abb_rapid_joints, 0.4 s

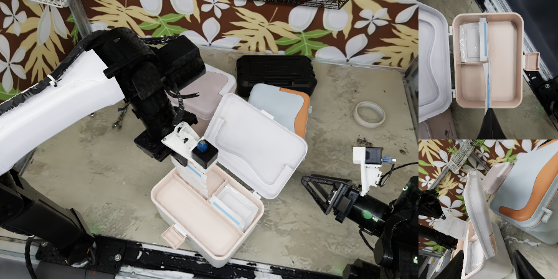R joints -12 22 17 -23 -66 24, 177 -178 195, 52 83 -20, 48 -48 -74, 63. L joints -43 87 92 -89 20 78, 159 82 241, -17 -31 -94, -84 54 -3, 1. Camera -104 -12 755, 52 8 -85, 16 -99 0
T_ROB_R: MoveAbsJ [-11.6,21.7,17.2,-22.9,-66.3,23.6], vmax, fine, tool0;
T_ROB_R: g_MoveTo 63.5;
T_ROB_L: MoveAbsJ [-42.8,86.5,92.1,-88.7,20.4,78.3], vmax, fine, tool0;
T_ROB_L: g_MoveTo 1.0;

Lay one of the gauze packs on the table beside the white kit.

T_ROB_R: g_MoveTo 63.9;
T_ROB_L: MoveAbsJ [-39.7,82.0,93.6,-91.6,22.8,81.9], vmax, fine, tool0;
T_ROB_L: g_MoveTo 0.0;
